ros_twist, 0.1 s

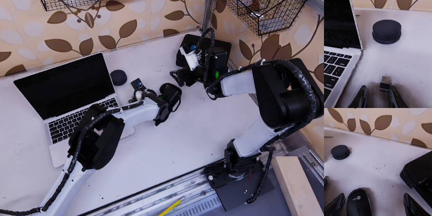R 400 -278 125, 86 31 -41, 34 -94 -1, 83. L 399 -76 13, 83 33 -44, 34 -94 -7, 31. Camera -117 3 715, 52 -20 -83, -36 -93 0

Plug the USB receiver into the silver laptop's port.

right_twist: {linear: {x: 0.000, y: 0.000, z: 0.000}, angular: {x: 0.00, y: 0.00, z: 0.00}}
right_gripper: {position: 0.084}
left_twist: {linear: {x: -0.019, y: 0.050, z: 0.122}, angular: {x: -0.07, y: 0.14, z: -0.08}}
left_gripper: {position: 0.032}
